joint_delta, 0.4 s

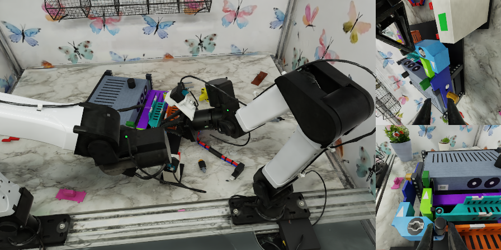R joints 27 78 20 29 -44 -20, 230 -56 127, 25 91 -34, 96 -27 -3, 21. L joints -88 88 64 -58 -46 28, 130 24 165, 72 -7 -69, -62 38 -69, 22. Camera -307 -70 685, 69 -6 -72, -10 -100 -1

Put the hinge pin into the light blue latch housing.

R499502501512493496499 L500500500500500500499
